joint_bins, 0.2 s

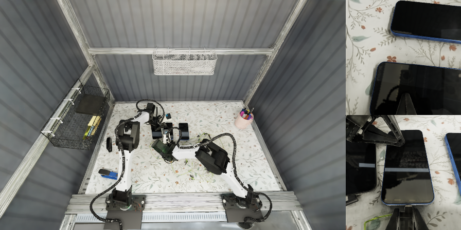R joints 59 134 87 -8 45 42, 364 86 15, 81 -1 -59, 2 -100 5, 18. L joints -10 137 103 -38 39 65, 484 103 23, 11 -66 -74, -99 -14 -2, 0. Camera -117 54 894, 63 0 -77, -1 -100 -1

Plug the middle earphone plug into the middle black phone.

128 129 129 127 128 127 0 128 129 130 126 127 128 0
